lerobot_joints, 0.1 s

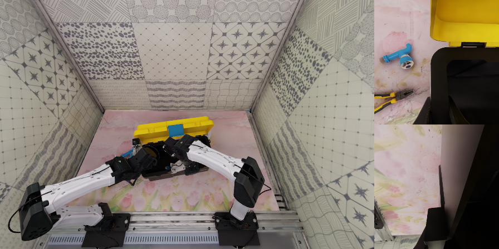R joints 54 97 85 -83 15 -46, 204 -104 154, 15 -22 -96, 98 18 11, 17. L joints -51 71 51 -42 -37 -51, 256 149 158, 70 7 -72, 15 -99 6, 20. Camera -120 -70 884, 63 -1 -77, -1 -100 0
{"right_j1.pos": 53.7, "right_j2.pos": 97.1, "right_j3.pos": 85.3, "right_j4.pos": -83.1, "right_j5.pos": 15.3, "right_j6.pos": -46.5, "right_grip.pos": 18, "left_j1.pos": -51.0, "left_j2.pos": 70.9, "left_j3.pos": 51.2, "left_j4.pos": -41.5, "left_j5.pos": -37.0, "left_j6.pos": -51.1, "left_grip.pos": 22}

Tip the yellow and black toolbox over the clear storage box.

{"right_j1.pos": 55.5, "right_j2.pos": 98.5, "right_j3.pos": 83.0, "right_j4.pos": -80.4, "right_j5.pos": 14.0, "right_j6.pos": -45.8, "right_grip.pos": 0, "left_j1.pos": -51.2, "left_j2.pos": 70.9, "left_j3.pos": 46.1, "left_j4.pos": -37.2, "left_j5.pos": -37.0, "left_j6.pos": -51.2, "left_grip.pos": 0}
